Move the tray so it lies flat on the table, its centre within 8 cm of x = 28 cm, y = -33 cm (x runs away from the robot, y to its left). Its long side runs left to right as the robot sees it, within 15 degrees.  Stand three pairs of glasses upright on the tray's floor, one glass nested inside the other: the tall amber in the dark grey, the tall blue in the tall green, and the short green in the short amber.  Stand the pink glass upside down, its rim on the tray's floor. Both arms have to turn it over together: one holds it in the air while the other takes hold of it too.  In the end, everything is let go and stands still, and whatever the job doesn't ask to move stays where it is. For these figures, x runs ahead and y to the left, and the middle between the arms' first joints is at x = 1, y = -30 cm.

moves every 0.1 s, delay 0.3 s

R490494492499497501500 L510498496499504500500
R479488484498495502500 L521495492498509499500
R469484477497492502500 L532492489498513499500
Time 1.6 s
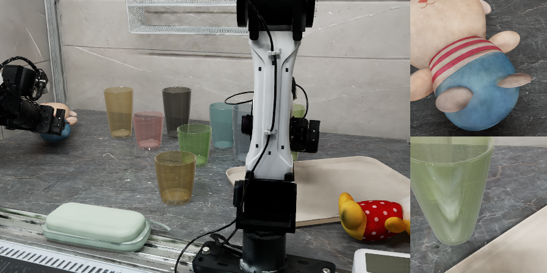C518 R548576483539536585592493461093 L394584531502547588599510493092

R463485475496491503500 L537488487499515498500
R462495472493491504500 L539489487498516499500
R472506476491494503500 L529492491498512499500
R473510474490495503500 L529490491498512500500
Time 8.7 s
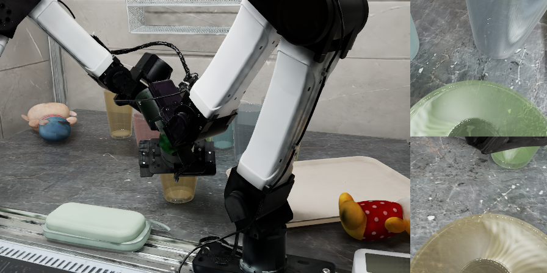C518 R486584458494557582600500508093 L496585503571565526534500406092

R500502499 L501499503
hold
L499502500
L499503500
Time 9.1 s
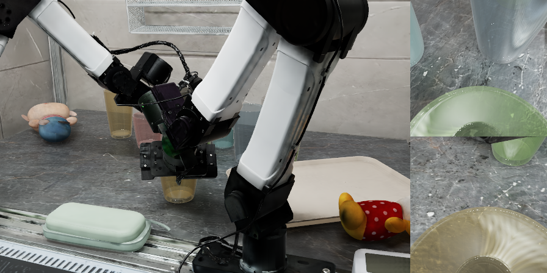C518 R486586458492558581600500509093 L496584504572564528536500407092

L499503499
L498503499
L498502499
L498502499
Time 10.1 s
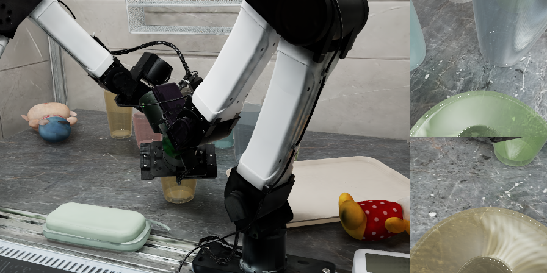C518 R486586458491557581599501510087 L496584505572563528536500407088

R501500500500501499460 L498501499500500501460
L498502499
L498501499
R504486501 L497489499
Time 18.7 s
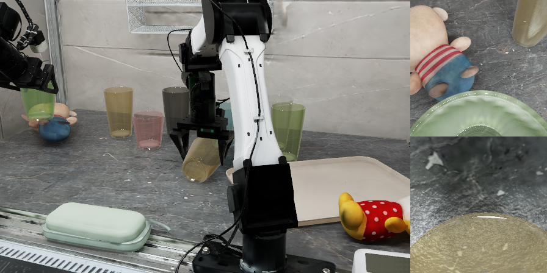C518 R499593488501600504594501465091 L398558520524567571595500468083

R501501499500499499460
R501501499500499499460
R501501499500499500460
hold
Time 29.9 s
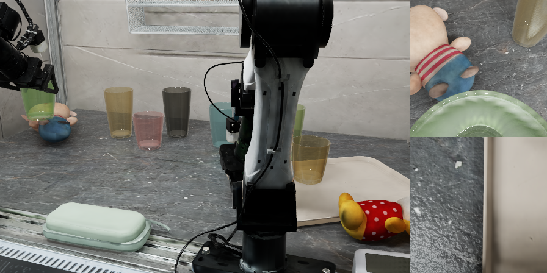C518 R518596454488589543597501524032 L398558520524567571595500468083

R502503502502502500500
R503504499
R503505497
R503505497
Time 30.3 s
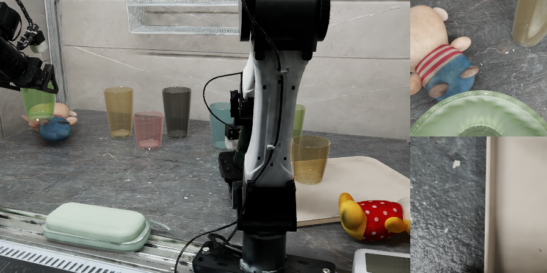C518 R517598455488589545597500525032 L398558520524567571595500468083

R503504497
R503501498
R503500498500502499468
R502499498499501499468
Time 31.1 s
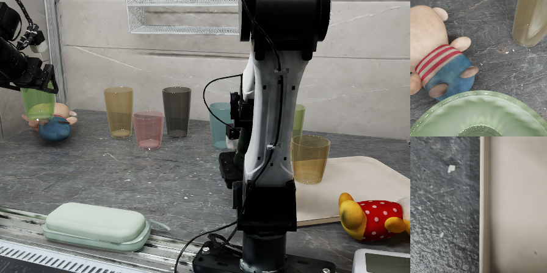C518 R518599456489588547597499523006 L398558520524567571595500468083

R490498494
R480495492499500500494
R468494490
R461494490
R458494491499501503494
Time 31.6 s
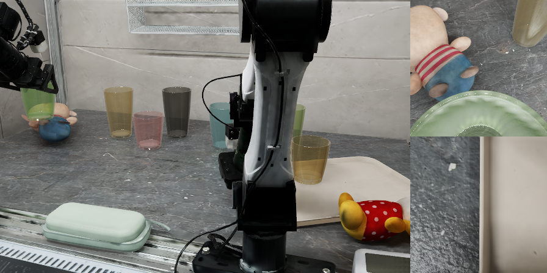C518 R517598455490588547597498523006 L398558520524567571595500468083

R458494493499502503494
R458493495499505504494
R457492499500506504494
R456492506500509504494
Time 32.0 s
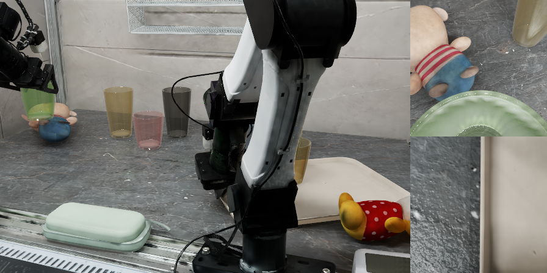C518 R505597451491588546596497526006 L398558520524567571595500468083

R455493511501512504494
R458493521502515505494
R461492529502517505494
R463492532502518505494
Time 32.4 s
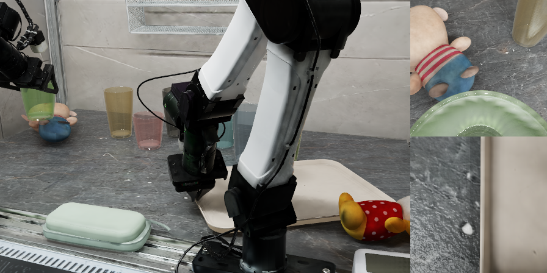C518 R493597449492589544597496524006 L398558520524567571595500468083

R460491532503517505494
R458492529503517505495
R456492528503518506495
R454492529503520506495
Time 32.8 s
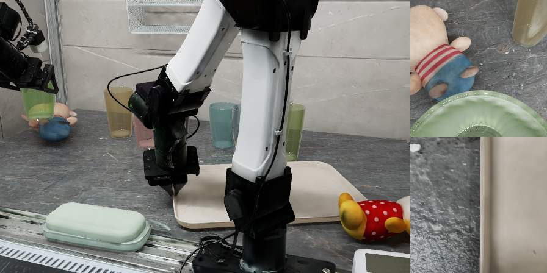C518 R482597456499589545599496511006 L398558520524567571595500468083

R454492529503521506495
R465492522504517506495
R467492523504517506495
R466493525504518505495
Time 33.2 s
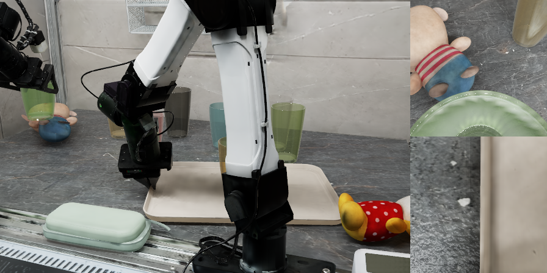C518 R470597464506590544600495497006 L398558520524567571595500468083

R461493531504519505495
R458493531504516505495
R458493530504514505495
R459492530504512504495
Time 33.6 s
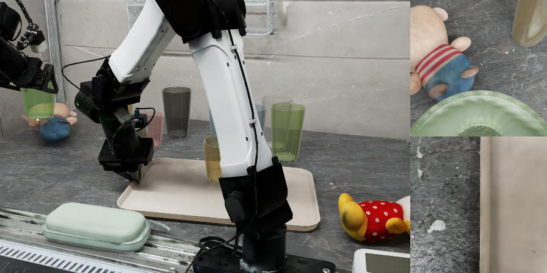C518 R461597470511590543598496483006 L398558520524567571595500468083

R467494523504509504495
R471496518504506504495
R474498515504505503495
R473499516504504503495
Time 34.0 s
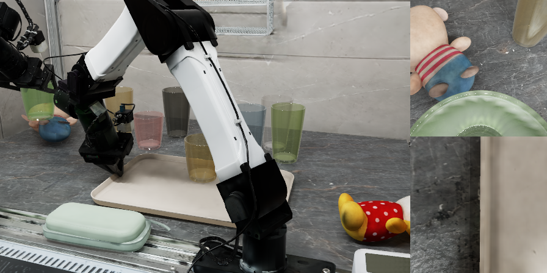C518 R450597480516590542595497470006 L398558520524567571595500468083

R473500515504502503495
R475499513505501504495
R476497512505501504495
R476497512505501505495
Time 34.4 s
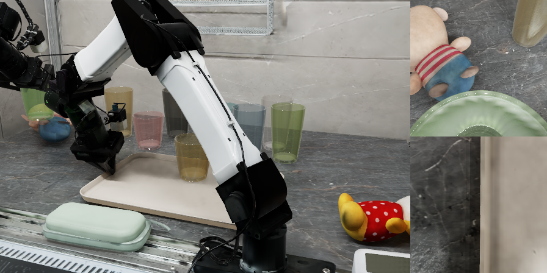C518 R446598483518590541594496467006 L398558520524567571595500468083

R475496513505501505495
R475497512505500505495
R475497512505500505495
R477497510505500505495
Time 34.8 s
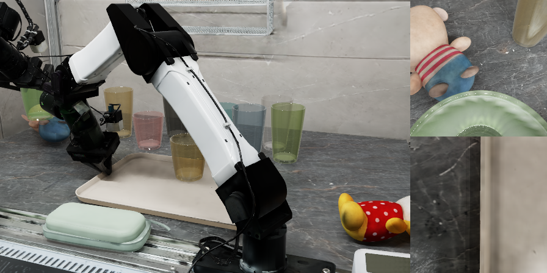C518 R444598485519589540594495466006 L398558520524567571595500468083

R479497509505500506495
R481497508505500506495
R481497508505500506495
R482497508505500506495
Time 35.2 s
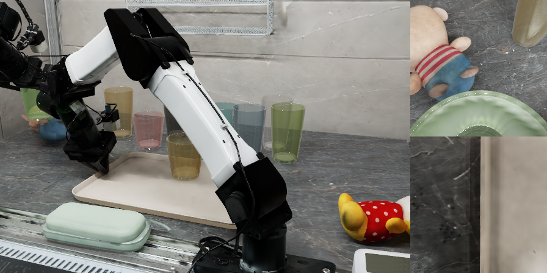C518 R442598486520589540594495466006 L398558520524567571595500468083

R482497508505500506495
R482497508505500505495
R484498508505500505495
R488498507504501505495
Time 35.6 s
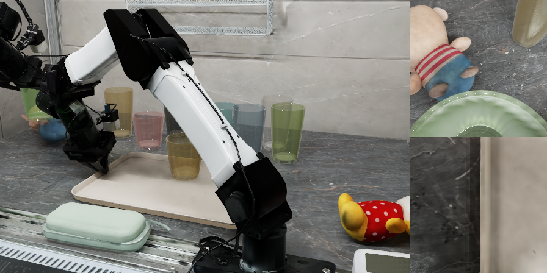C518 R442598486520589540594495466006 L398558520524567571595500468083

R494498507504501504494
R496498506503501503494
R498498505502501502494
R500499503
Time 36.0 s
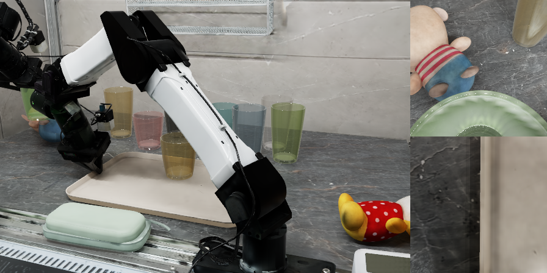C518 R438598486517589542594497467006 L398558520524567571595500468083

R501499502
R502500501
R502500501
R502500501
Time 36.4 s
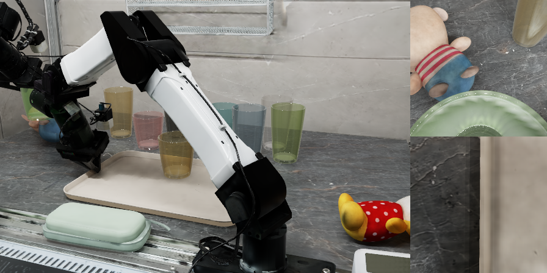C518 R437598487515589544594500467006 L398558520524567571595500468083

R502500501
R502500501
R502500501
R502500500
R502500501
R502500500
R502500500500500500516
R502499500500500500516
R503500498499500499514
R509502492496498495500
R510503491496497494500
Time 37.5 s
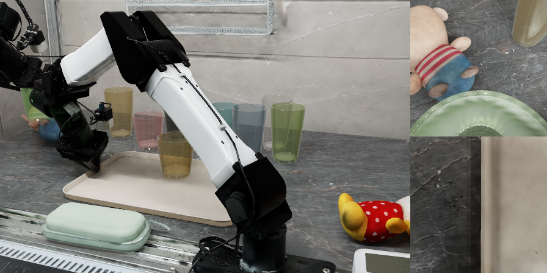C518 R436598489513588546594504465014 L398558520524567571595500468083

R510503491496497494500
R510503491496498494500
R509503492496498494500
R508488494497498496500
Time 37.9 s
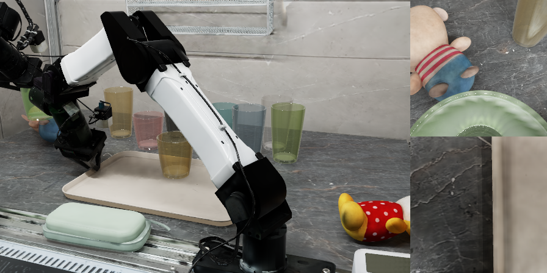C518 R435597490512587547593507464022 L398558520524567571595500468083

R506472496499499497500
R508458498501498499540
R509445500503496501540
R513439500505495501540
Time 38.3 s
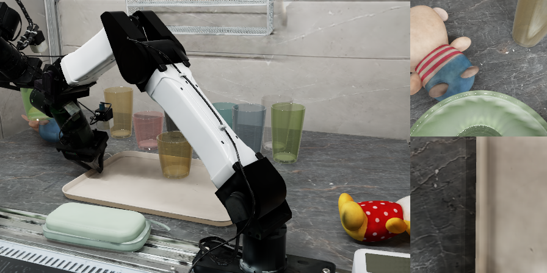C518 R437598488516589544594500466022 L398558520524567571595500468083

R511454501504496501531
R521466499503495499522 L508499497500502500490
R530476497503494497507 L516497494500504500490
R537475496503493497500 L523497491500505500490
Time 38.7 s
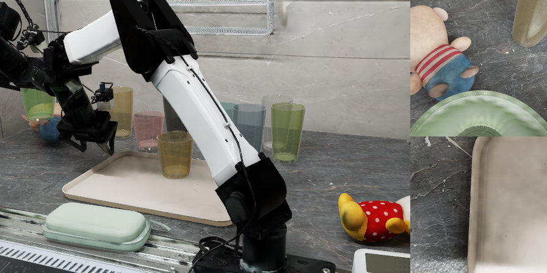C518 R439584487513588546595502470077 L398558520524567571595500468083

R524473502505494501500 L518496492500504500490
R522471506507493503500 L522495490500505500490
R525475506508492503500 L527494487500505500490
R532479502507490501500 L537493483500508499490
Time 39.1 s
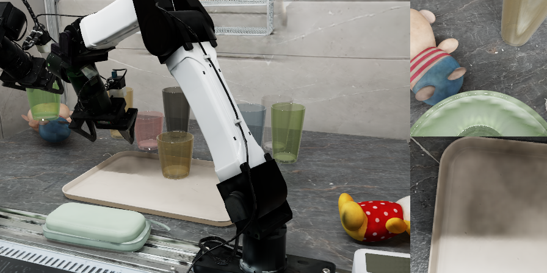C518 R450577484515588546597497475091 L403558519527567569593501463083

R522481505506492502500 L528494487500505499490
R520480507507491504500 L525494488500504499490
R522483507507490504500 L527494488500504499490
R531485503506488503500 L535494485500507500490
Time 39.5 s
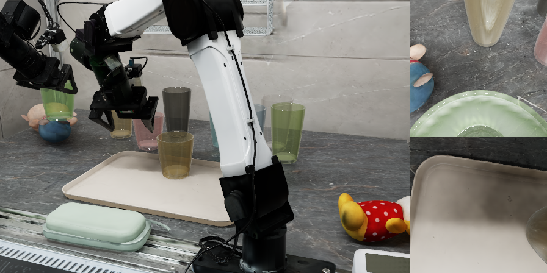C518 R461571484513586550598496481091 L413557515534567566589501454083

R521484506506490504500 L527497488500505500490
R520483508508489504500 L526498489499504500490
R521486508508488504500 L527498489499504500490
R528488505507486503500 L535496487500506500490
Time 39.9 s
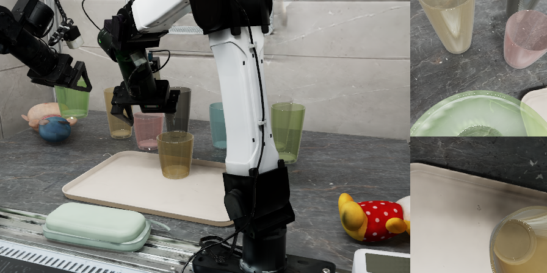C518 R473568484510584553599496488091 L424555510540565564585500447083

R521486508507489504500 L528496489500505500490
R520484509509488505500 L527496490500505500490
R520487509509486504500 L529495490501505499490
R527489507509485504500 L536494488501506499490
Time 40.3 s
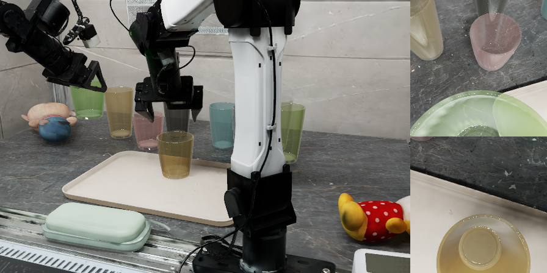C518 R485566484506583556600496495091 L434554506545566560580500440083

R520487509508487504500 L529495490501505499490
R518486510509486504500 L529493492501505499490
R519486510509484504500 L531491492502505498490
R526488508510483504500 L538491489502507498490
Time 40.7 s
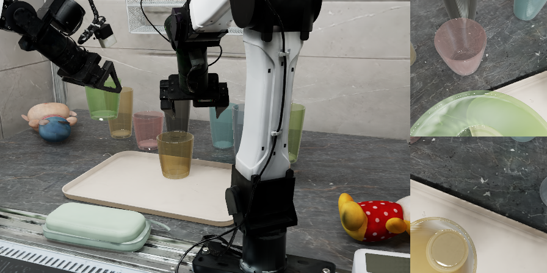C518 R497564484501581559600497503091 L445553501550566556575500434083

R520488508509486503500 L531494490501506498490
R517487509510484503500 L530494491501505498490
R517487510510482503500 L533493491501506498490
R527488510511481504500 L540492487501508498490
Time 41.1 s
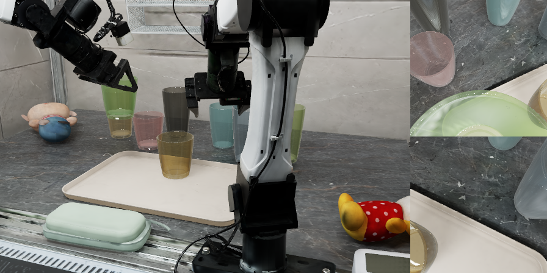C518 R509563484496579561599498510091 L455552498554566552569500428083

R521488509510484503500 L532494490501506498490
R517488509511482503500 L532496490501506498490
R516490510510480504500 L534497489501507498490
R525491511510480504500 L541498487501508498490
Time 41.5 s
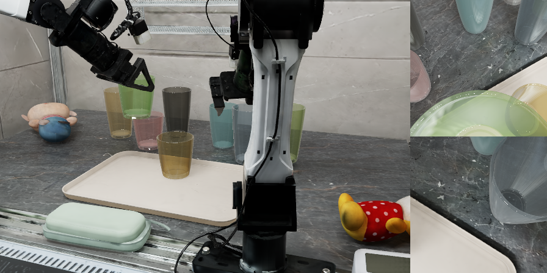C518 R521562485489576564598498519091 L465550494558566548563500422083

R520491512509483503500 L533498489501507498490
R518489512510482503500 L525503492501506498490
R518488512510480504500 L519507494501506498490
R527489513510480505500 L520511493501507498490
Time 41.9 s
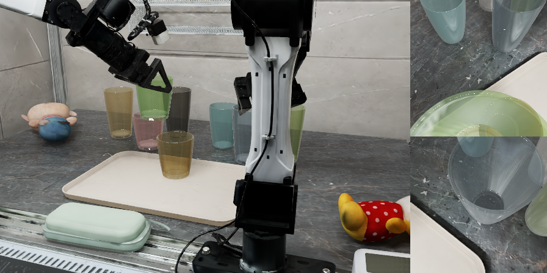C518 R532562486481573565596499529091 L476550490562565543557500418083

R521492510508483504500 L517510493502506498490
R517493508508482505500 L515508493501506498490
R518493508509481505500 L512508494501505498490
R525493510509481506500 L511511494501505499490
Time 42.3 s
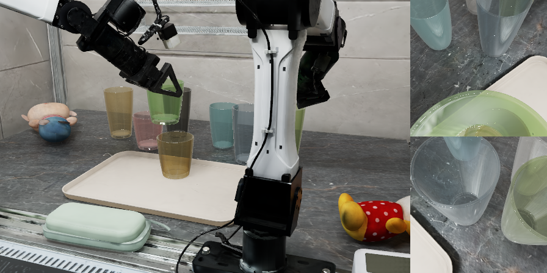C518 R544561488473570566592498539091 L481553489564565541554500416083

R521495507508484506500 L509512494501505500490
R513496506507485506500 L507512494500504501490
R506496506506486507500 L505511494500503501490
R505496507506487507500 L503510495500503501490
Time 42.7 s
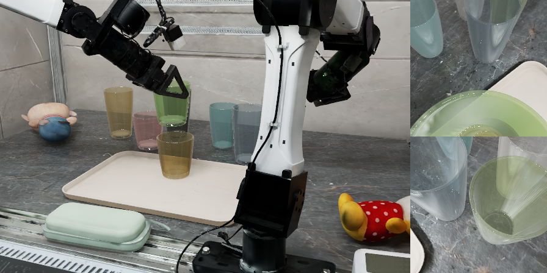C518 R555561491464567565586498550091 L485553488567563540551500414083

R506497506505489507500 L503509495500503501490
R504498504505491507500 L502509496
R502497504504492507500 L502509496
R500497504504493507500 L502510496
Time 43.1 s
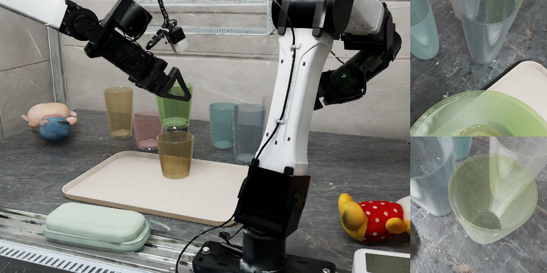C518 R561561492456564563581497559091 L486554488567563539550500414083

R501497504504494507500 L502509496
R501498504504495507500 L501507496
R502498505504495507500 L501503498
R500498505503496507500
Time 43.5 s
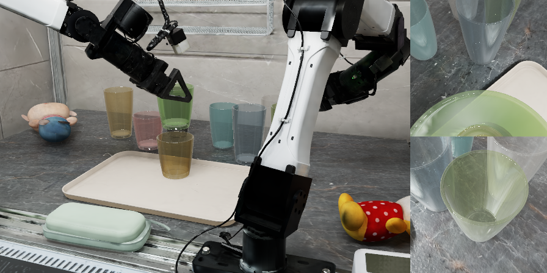C518 R564561493452563561577497564091 L486555487568563538549500413083

R497497504503497506500
R495498502503498506500
R495497503503499506500
R495497503503499506500
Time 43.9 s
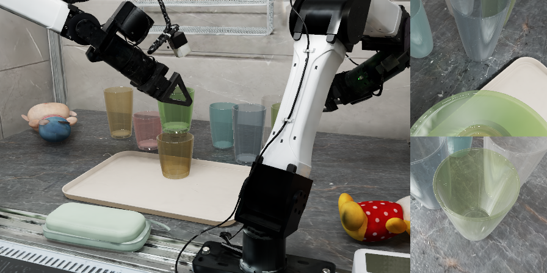C518 R566561494450562560575496566091 L487556487568563537548500412083

R495497503503499507500
R496498503502499506500
R497500502501499505500
hold
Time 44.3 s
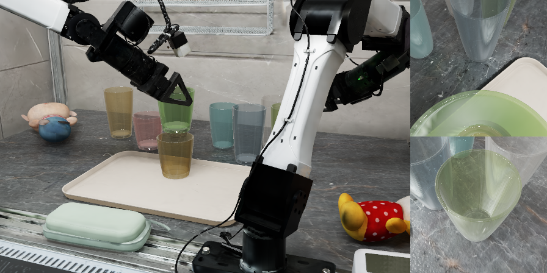C518 R566561494449561561574496567091 L487556487568563537548500412083

hold
R501497501
R501498501
hold
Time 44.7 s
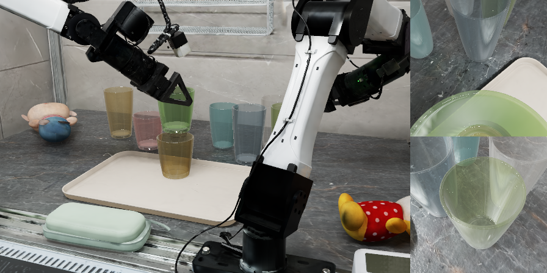C518 R565561494445558561574500567091 L487556487568563537548500412083

hold
hold
R495502504 L498511500
R490504509 L497522499
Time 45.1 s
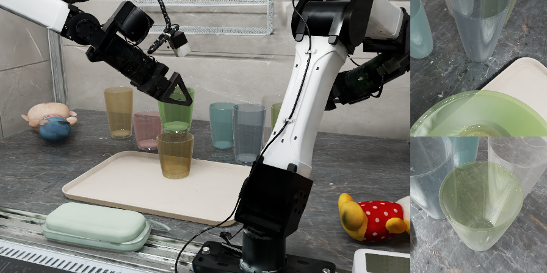C518 R565560495445557561574499567091 L487556487568563537548500412083

R486506514 L497533499
R482509517 L500537501
R479512518 L504528502501500497490
R481513518 L505518503502500496490
R484515518 L506509503502500495490
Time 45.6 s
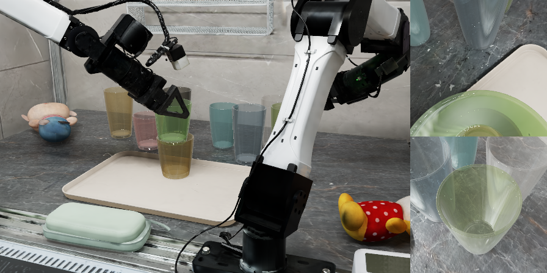C518 R563561497445557561574499567091 L485565486566566537548501412083

R486515518500502498500 L505507503502500496490
R487517519500502498500 L503506503
R487518519500502498500 L502503502
R487519520499502498500 L500503502500500500514
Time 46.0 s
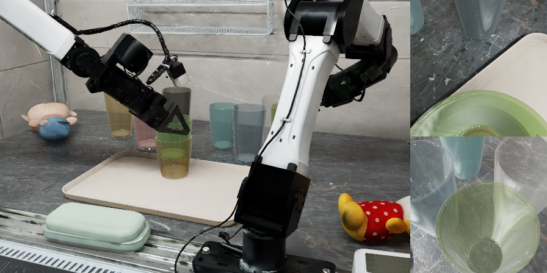C518 R557564502443556560573500568091 L485573486567564537548500412083

R487521519499502498500 L499503501500500500509
R489520517499502498500 L491495497500500500509
R490518514499502498500 L481488491
R494514511499503497500 L471478487
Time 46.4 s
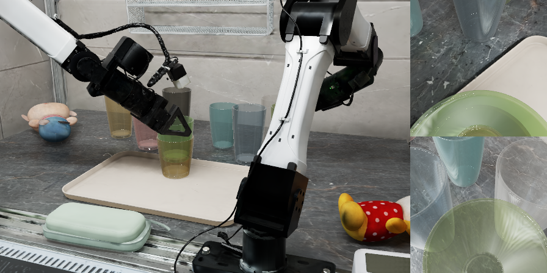C518 R553567507443555561573499568091 L486573486568563537548500412087

R495511509499502497500 L467465485500498500500
R496511507499502498500 L466464485
R497510506 L465471496499495503500
R497510505 L462480508498492505500
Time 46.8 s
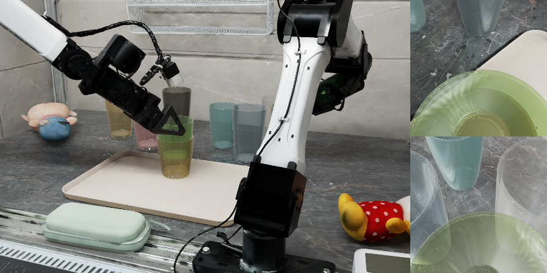C518 R550570510444556561573499568091 L481570484569562538548500412091

R496509503 L463484517497491506500
R496508503 L465487528497490505500
R496508502 L468487535498490503500
R496508502 L472489537499491502500
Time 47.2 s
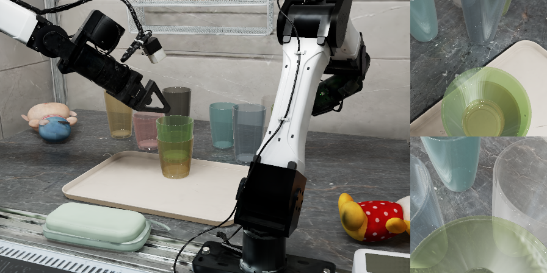C518 R550571511444555562574499568091 L473559483569560540550500413091

R497507502 L475495537499492502500
R499504501 L478499536500494501500
R501502501 L481503536500494501500
L484510536500495501500
